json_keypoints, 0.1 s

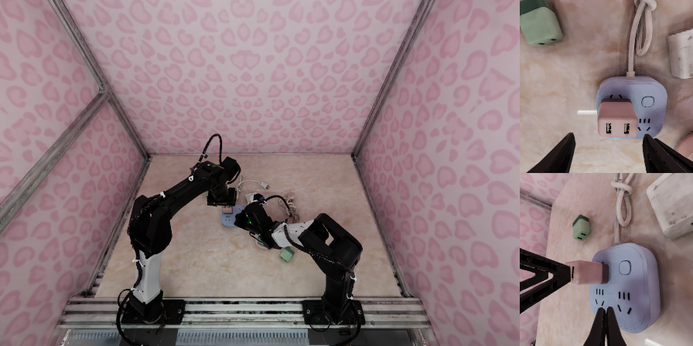R 332 34 66, 58 60 -55, 2 -69 -73, 0. L 372 93 101, 13 2 -99, -1 -100 -2, 64. Camera -114 -64 891, 64 1 -77, 0 -100 -1
{"right": {"points": [263.1, -38.6, 132.5, 332.0, 40.6, 73.5, 332.4, 26.8, 59.0]}, "left": {"points": [356.2, 91.1, 219.6, 371.1, 51.2, 99.9, 372.3, 135.1, 101.5]}}

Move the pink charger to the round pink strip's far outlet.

{"right": {"points": [263.6, -38.4, 132.1, 333.9, 40.6, 74.6, 334.4, 27.0, 59.9]}, "left": {"points": [360.5, 86.8, 220.1, 380.4, 45.6, 101.5, 380.6, 129.4, 102.1]}}
